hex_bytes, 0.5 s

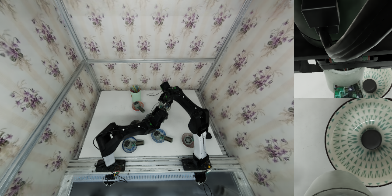R 151 730 570, -9 93 35, 87 24 -44, 59. L 119 682 471, 31 31 90, 84 35 -41, 55. Camera 896, 0 76 65, 100 -1 0

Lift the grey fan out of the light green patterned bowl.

7F57FB7E57F482A910CC77D480984C800800800656
